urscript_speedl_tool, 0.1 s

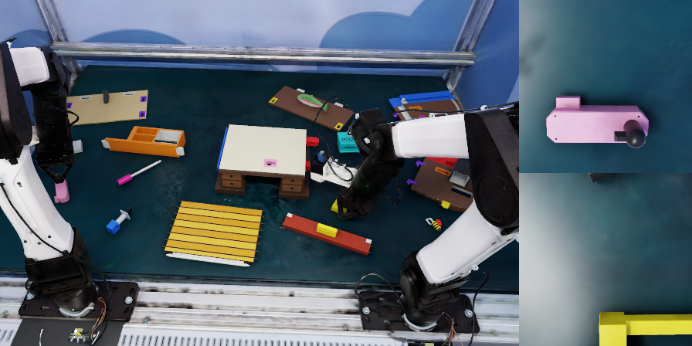R 187 670 507, -23 97 11, 51 3 86, 24. L -438 609 574, -24 96 -11, -42 0 91, 68. Camera 686, 0 74 68, 100 0 0

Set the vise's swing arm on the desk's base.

speedl(in_tool([0.010, 0.009, -0.047, 0.00, 0.00, 0.00]), a=5) # right
rq_move(188) # right
speedl(in_tool([0.000, 0.000, 0.000, 0.00, 0.00, 0.00]), a=5) # left
rq_move(23) # left
